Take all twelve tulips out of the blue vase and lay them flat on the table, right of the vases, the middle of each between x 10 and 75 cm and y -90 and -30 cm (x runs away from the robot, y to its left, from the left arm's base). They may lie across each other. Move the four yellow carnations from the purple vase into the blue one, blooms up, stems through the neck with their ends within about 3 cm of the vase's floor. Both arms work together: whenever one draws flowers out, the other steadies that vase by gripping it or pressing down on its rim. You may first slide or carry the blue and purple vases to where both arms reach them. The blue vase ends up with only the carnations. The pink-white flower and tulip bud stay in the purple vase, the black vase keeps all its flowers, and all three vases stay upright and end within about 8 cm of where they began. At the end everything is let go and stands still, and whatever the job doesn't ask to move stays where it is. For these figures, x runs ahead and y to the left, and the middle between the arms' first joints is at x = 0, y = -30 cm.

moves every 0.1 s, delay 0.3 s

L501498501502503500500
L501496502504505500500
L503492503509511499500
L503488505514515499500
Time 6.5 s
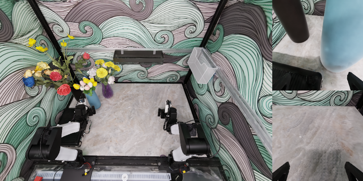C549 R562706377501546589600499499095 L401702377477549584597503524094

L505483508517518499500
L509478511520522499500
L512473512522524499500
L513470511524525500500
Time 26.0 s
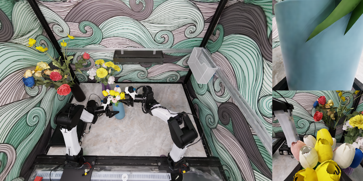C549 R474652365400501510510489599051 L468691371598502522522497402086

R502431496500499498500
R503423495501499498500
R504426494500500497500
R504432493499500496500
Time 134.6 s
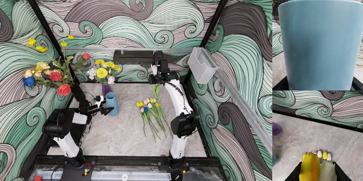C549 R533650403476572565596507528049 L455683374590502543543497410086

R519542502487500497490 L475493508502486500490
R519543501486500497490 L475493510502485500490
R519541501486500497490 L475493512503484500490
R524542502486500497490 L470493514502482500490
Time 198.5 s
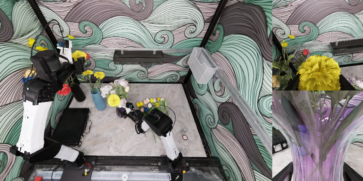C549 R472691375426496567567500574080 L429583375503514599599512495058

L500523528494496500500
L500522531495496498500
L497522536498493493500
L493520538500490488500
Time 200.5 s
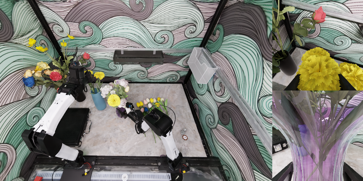C549 R472691375426496567567500574080 L415632397480538590595486527057

L494506497
L495500497500498499525
L495501497500498499525
L495500497500498500514
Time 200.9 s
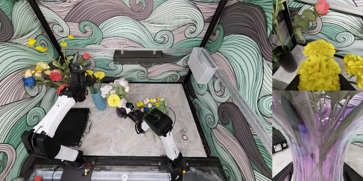C549 R472691375426496567567500574080 L415638396479540589595487528057

L494498497
L495496497
L495496497
L498484493
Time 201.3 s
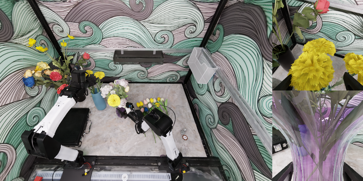C549 R472691375426496567567500574080 L415639396479541589595487528081

L500473488
L505458479501501501500
L511447470504504501500
L518459462505510503500
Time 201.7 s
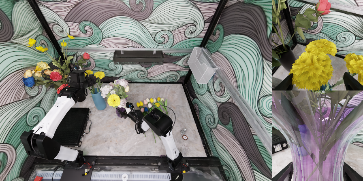C549 R472691375426496567567500574080 L414638395478541588595486529081

L524474458506514505500
L523490466504515506500
L527500471504517507507
L530500475506520507507
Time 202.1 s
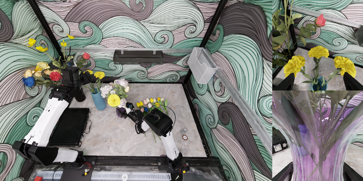C549 R472691375426496567567500574080 L415622385481535592595484526081

L529500479506518506500
L530493476509519506500
L532490473511521506500
L529494477509519506500
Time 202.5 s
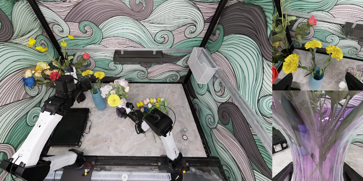C549 R472691375426496567567500574080 L420622373492530595599488512088

L529494475510519506505
L532495473511520506505
L530499477509518506500
L530498474509519506500
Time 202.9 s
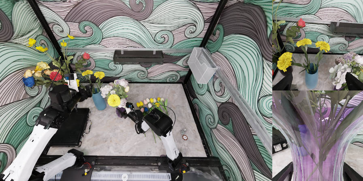C549 R472691375426496567567500574080 L427621363507522597600492495089

L530498472511520506500
L528501476509518506500
L529502472510519507500
L529499470511519506500
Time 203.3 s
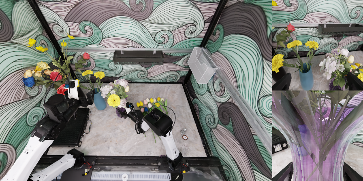C549 R472691375426496567567500574080 L433621354522514597598497478092

L528504474509518506500
L525503476508516506500
L522501479508514505500
L521501481508513505500
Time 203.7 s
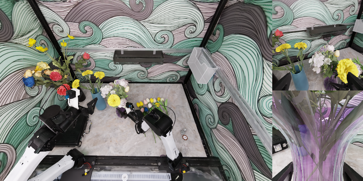C549 R472691375426496567567500574080 L440622343538506592592503462092

L518501484507511504500
L516499487506509504500
L513498492505507503500
L510498493504506502500
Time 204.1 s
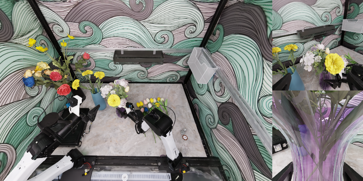C549 R472691375426496567567500574080 L444624336549502587587509451092

L509499494504505502500
L510499492504506502500
L512499491504506502500
L511499492504506502500
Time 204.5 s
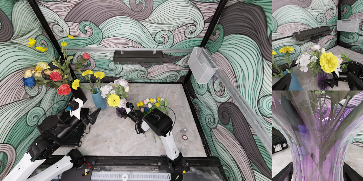C549 R472691375426496567567500574080 L447624333554501584584512446092

L509499494504505502500
L506498498503503502500
L506498499503502501500
L506498499502502501500
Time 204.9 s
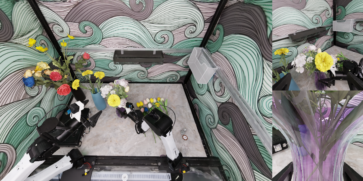C549 R472691375426496567567500574080 L449625330558499581580514442092

L505498499502502501500
L504497500
L504498500
L504498500
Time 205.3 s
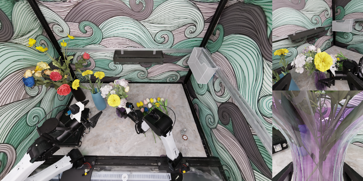C549 R472691375426496567567500574080 L449625330559499581580515442092

L503500500
L502501501
L501501502
hold
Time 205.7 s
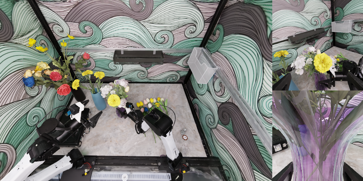C549 R472691375426496567567500574080 L450624330560498580579517441092

hold
hold
hold
L505507505
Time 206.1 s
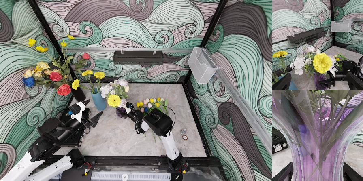C549 R472691375426496567567500574080 L451625330560498580579517441092

L511515511
L517526519
L521531525
L519524522
L519515524503500498500
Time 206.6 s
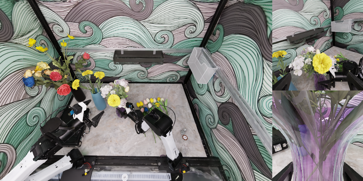C549 R472691375426496567567500574080 L452627332560498580579517441092

L519507526504500496500
L513500519504500496500
L513498518504500496500
L513496518504501496500
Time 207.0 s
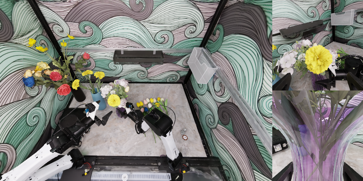C549 R472691375426496567567500574080 L460639340560503580578518440092

L514495520504501496500
L514498522503501497500
L509496514503501498495
L503489505503501497495
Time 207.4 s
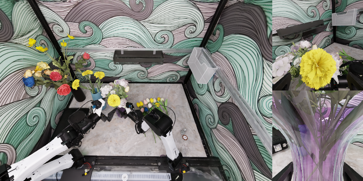C549 R472691375426496567567500574080 L465642347560502580579517441092

L499483499505501496494
L498485499504500497494
L498487499503500497494
L498489499502500498494
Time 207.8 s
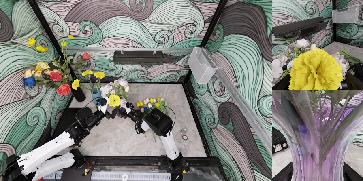C549 R472691375426496567567500574080 L469645352560504580578517440088

L498490499502500498494
L498491499502500498494
L499493500501500499494
L500496500501500499494
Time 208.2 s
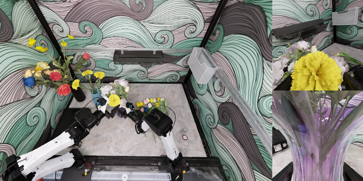C549 R472691375426496567567500574080 L469644352560502580579517441079

L500499500500500500494
L501502500499500500494
L500502500499500500494
L500502500499500500494
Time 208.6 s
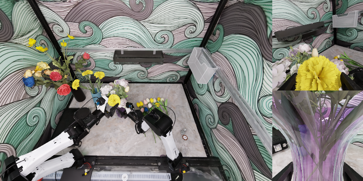C549 R472691375426496567567500574080 L468641352560499580579517441070

L500502500499500501494
L500502500499500501494
L500502500499500501494
L500502500499500500494
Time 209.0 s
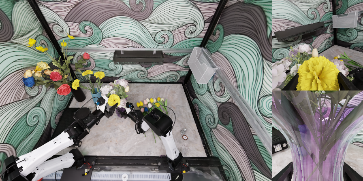C549 R472691375426496567567500574080 L468641352560499580579517441061

L500502500500500500494
L500502500500500500494
L500502500500500501494
L500502500500500500507
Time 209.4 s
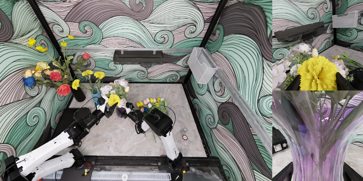C549 R472691375426496567567500574080 L468641352560499580579517441055

L500502500
L498491497
L495480493499499499500
L492460487499497498500
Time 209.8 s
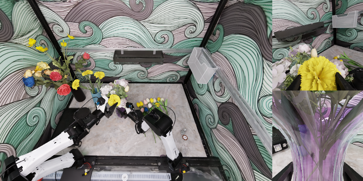C549 R472691375426496567567500574080 L468641352560499580579517441054

L488442482501496496500
L485434480501495495500
L484441482498494496507
L483450486495493497500
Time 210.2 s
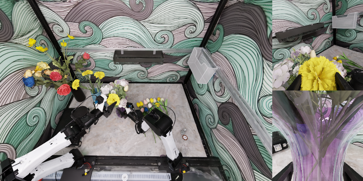C549 R472691375426496567567499574080 L467634349560499580579516441052

L484455488493493497507
L484460492493492497500
L500500500500500500507
L500500500500500500500
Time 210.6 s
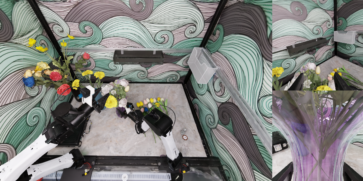C549 R472691375426496567567499574080 L462607342556489582582511445049

L505511502499501502507
L502495499
L501494498501501499507
L501497499
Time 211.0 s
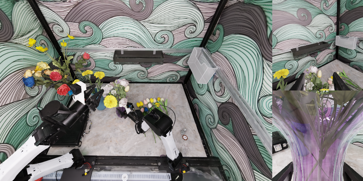C549 R472691375426496567567499574080 L459600340554487583584508447046

L501497499500501500507
L501497498
L501498499500501500507
L502501500
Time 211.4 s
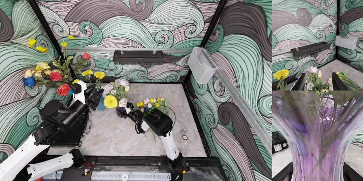C549 R472691375426496567567499574080 L459600340554487583584508447042

L502502500500500501507
L502502500
L501502501499500501507
L500502502
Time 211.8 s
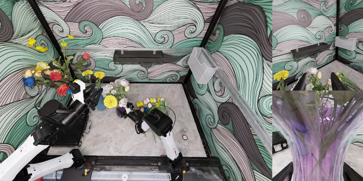C549 R472691375426496567567500574080 L458598340554486583584508446039

L500502501500499500507
hold
L500500500500500500507
hold
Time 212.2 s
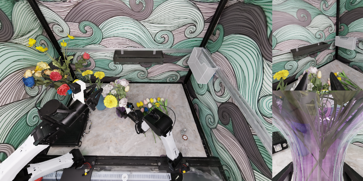C549 R472691375426496567567500574080 L459599340554487583584508446035

L500500500500500500507
hold
hold
hold
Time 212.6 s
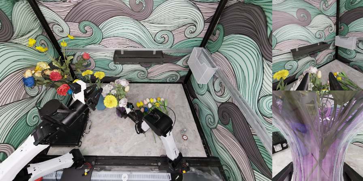C549 R472691375426496567567500574080 L459599340554487583584508446032

hold
L496509495499501502518
L492518490498502503518
L489533486496504506540
L487541481494506508533
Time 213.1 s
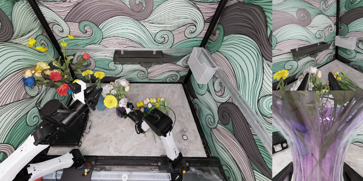C549 R472691375426496567567500574080 L459599340554487583584508446035

L489540483494506509517
L493540486495505508515
L498543491495505508514
L499541494495504507507
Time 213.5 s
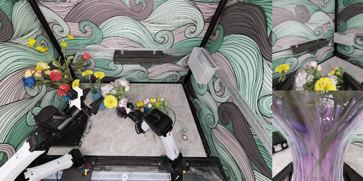C549 R472691375426496567567500574080 L454605335557490582582509444079

L498532495496503505500
L499523495498503503500
L499520496498502502500
L500519497
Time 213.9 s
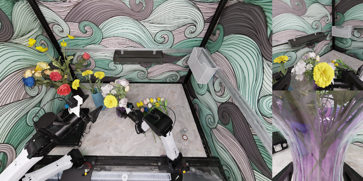C549 R472691375426496567567500574080 L452616331560496580580512441093

L500517498
L500516498
L499514499
L499512499
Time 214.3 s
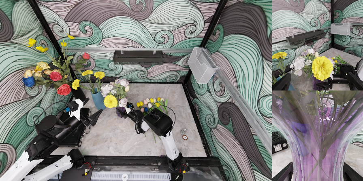C549 R472691375426496567567500574080 L451621330561498579579512440093

L499509499
L500506499
L501503499
L501502500
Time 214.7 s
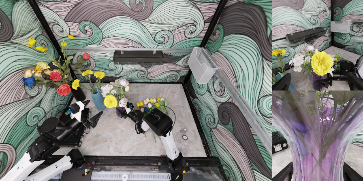C549 R472691375426496567567500574080 L450625330561500579579512440093

L501502500
L501502500
hold
hold
hold
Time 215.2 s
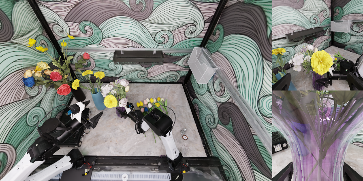C549 R472691375426496567567500574080 L450626330561500579579512440093

hold
hold
hold
hold
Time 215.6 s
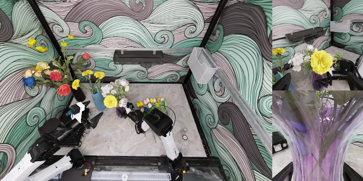C549 R472691375426496567567500574080 L451626329561499579579512439093

L507510507504500500500
L514519513508500499500
L522523522509500499500
L524515526511500498500
L518497521511500496500
L515490519509500496500
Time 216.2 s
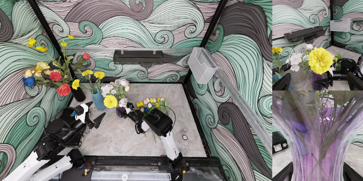C549 R472691375426496567567500574080 L453633332561498579578514440093

L512484518508500495500
L513486521506500496500
L515492523504500498500
L509493515503500498500
